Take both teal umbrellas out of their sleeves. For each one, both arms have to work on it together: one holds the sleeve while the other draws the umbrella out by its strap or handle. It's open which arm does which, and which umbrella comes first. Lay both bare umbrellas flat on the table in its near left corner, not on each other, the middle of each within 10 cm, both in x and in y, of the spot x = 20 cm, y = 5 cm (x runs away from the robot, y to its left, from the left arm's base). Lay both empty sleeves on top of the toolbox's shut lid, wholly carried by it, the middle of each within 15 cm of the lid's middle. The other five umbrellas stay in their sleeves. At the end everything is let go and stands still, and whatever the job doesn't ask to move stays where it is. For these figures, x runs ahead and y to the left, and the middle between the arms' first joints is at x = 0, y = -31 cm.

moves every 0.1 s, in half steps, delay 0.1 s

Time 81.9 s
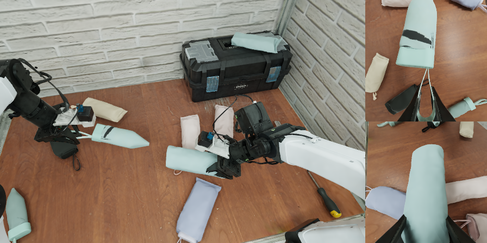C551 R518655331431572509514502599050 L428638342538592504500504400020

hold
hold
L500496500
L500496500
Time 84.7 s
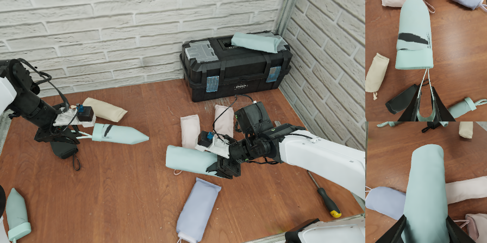C551 R518655331431572509514501599050 L428638342538592505500505400020

hold
hold
hold
hold
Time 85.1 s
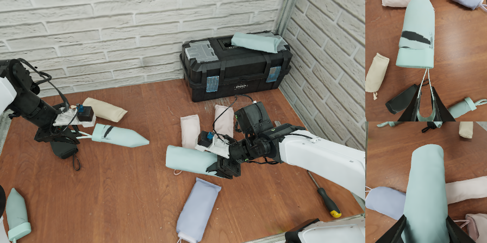C551 R518655331431572509514501599050 L428638342538592505500505400020

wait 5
R502496511500502498490 L498500498
R504492519502504498490 L497500493500498500490
R512478543509508496490 L495502485498492500490
R518462567517514495490 L492506476498488500490
R520450587524518494490 L488512469496482499490
R523450592524520490490 L483516472496478499490
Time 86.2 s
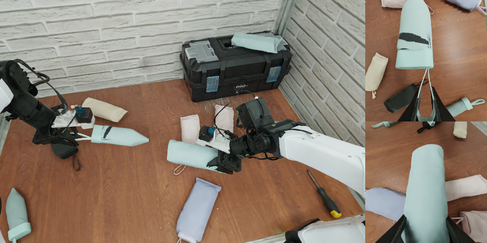C551 R519653336432572513518499598050 L428637339538592505502504400020

R521462578520518490490 L483516482498480500490
R523460580520518490490 L480518478498476498490
R526458585522520490490 L479520469496474497490
R523460578520518490490 L481518472496474497490
